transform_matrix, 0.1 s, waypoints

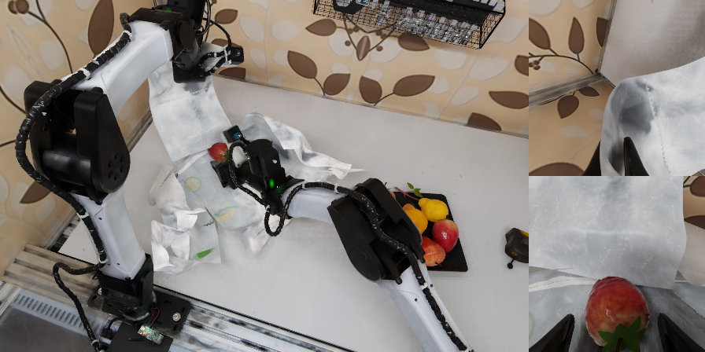R 394 267 37, 50 81 -31, 85 -52 -1, 76. L 474 365 236, 61 29 -74, -68 -29 -67, 13. Camera -117 3 710, 57 18 -80, 30 -95 0
right matrix: 0.169 0.851 0.497 0.394 0.265 -0.525 0.809 0.267 0.949 -0.006 -0.314 0.037; gripper: 0.076
left matrix: 0.405 -0.684 0.607 0.474 -0.914 -0.287 0.286 0.365 -0.022 -0.671 -0.741 0.236; gripper: 0.013

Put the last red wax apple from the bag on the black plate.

right matrix: 0.166 0.855 0.492 0.402 0.264 -0.519 0.813 0.280 0.950 -0.005 -0.312 0.035
left matrix: 0.403 -0.681 0.612 0.474 -0.915 -0.287 0.284 0.365 -0.018 -0.674 -0.738 0.235; gripper: 0.006
